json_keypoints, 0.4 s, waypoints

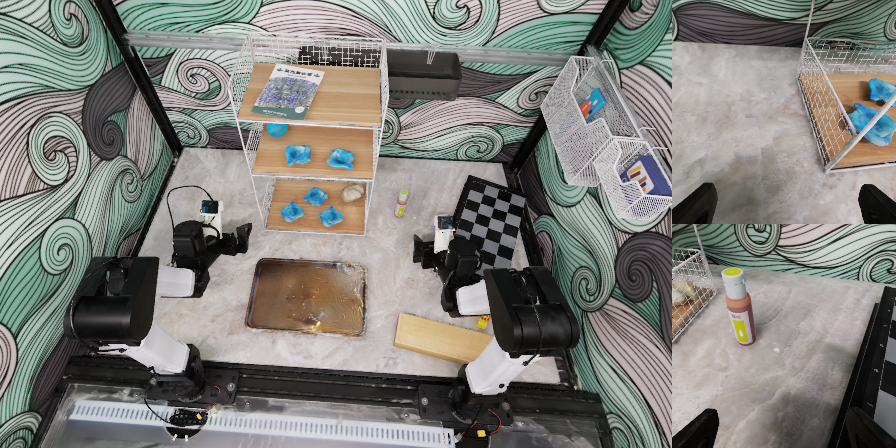R 396 -253 76, 92 14 -37, 17 -99 4, 84. L 388 286 87, 90 -19 -39, -16 -98 13, 92. Camera -132 -21 894, 56 3 -83, 6 -100 1
{"right": {"points": [286.2, -269.5, 120.8, 387.6, -201.4, 73.9, 404.8, -304.0, 77.7]}, "left": {"points": [280.2, 309.3, 134.6, 379.3, 231.1, 94.5, 396.8, 340.8, 80.2]}}

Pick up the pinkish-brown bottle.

{"right": {"points": [321.2, -225.7, 112.0, 431.3, -170.5, 75.9, 439.6, -261.4, 77.7]}}
